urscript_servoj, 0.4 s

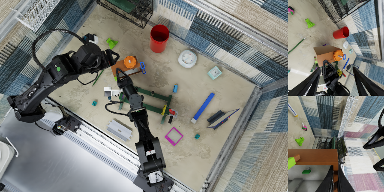R joints 47 114 63 58 -14 -96, 356 135 237, 48 87 11, -15 -4 99, 9. L joints -24 88 110 -69 -5 -70, 357 161 352, 64 -19 -74, 52 -60 60, 76. Camera 163 -126 1189, 16 9 -98, 53 -85 0
servoj([0.8214, 1.9915, 1.0959, 1.0136, -0.2440, -1.6673]) # right
rq_move(230) # right
servoj([-0.4252, 1.5385, 1.9117, -1.2029, -0.0882, -1.2239]) # left
rq_move(39) # left

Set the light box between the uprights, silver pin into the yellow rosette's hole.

servoj([0.7574, 1.8831, 1.2574, 0.6750, -0.2046, -1.3042]) # right
rq_move(255) # right
servoj([-0.4237, 1.5353, 1.9111, -1.2073, -0.0866, -1.2216]) # left
rq_move(40) # left
